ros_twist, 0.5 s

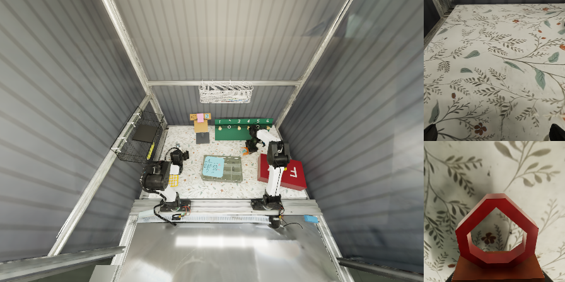R 403 -258 42, 0 9 -100, -99 -16 -2, 55. L 394 322 58, 88 18 -45, 16 -98 -9, 94. Camera -147 49 897, 61 1 -79, -1 -100 -2

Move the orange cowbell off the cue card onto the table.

right_twist: {linear: {x: -0.001, y: 0.001, z: -0.024}, angular: {x: 0.00, y: 0.00, z: 0.00}}
right_gripper: {position: 0.014}
left_twist: {linear: {x: 0.000, y: 0.000, z: 0.000}, angular: {x: 0.00, y: 0.00, z: 0.00}}
left_gripper: {position: 0.094}
